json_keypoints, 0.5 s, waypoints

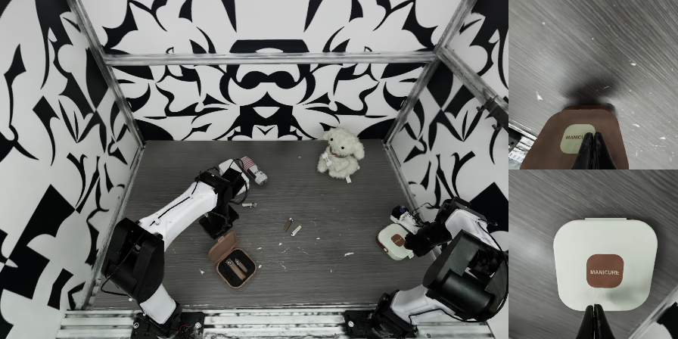R 216 -447 62, 15 9 -98, 52 -85 0, 0. L 244 163 109, -3 2 -100, 66 -75 -4, 0. Camera -122 67 885, 63 -1 -78, -1 -100 1
{"right": {"points": [198.4, -457.7, 180.4, 211.0, -438.7, 62.1, 221.5, -455.7, 62.2]}, "left": {"points": [248.0, 160.1, 229.3, 250.9, 155.1, 109.0, 237.8, 170.2, 109.7]}}

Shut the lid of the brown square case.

{"right": {"points": [198.8, -457.1, 179.8, 210.9, -438.4, 61.5, 221.4, -455.5, 61.5]}, "left": {"points": [212.6, 126.0, 240.6, 218.9, 117.6, 120.7, 205.3, 132.2, 120.6]}}
